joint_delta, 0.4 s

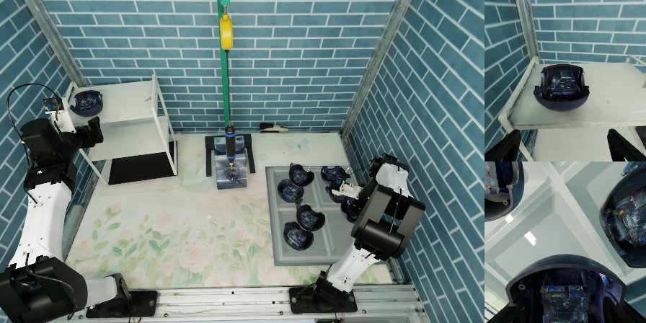R joints -33 100 74 -65 -4 -87, 265 -460 91, 1 8 -100, 81 -59 -4, 76. L joints 18 73 70 -7 10 2, 416 410 383, 97 14 -18, 14 -99 0, 89. Camera -148 -47 896, 62 -2 -78, -2 -100 1

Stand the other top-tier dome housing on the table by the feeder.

R473511502520493486488 L500500500500500500501
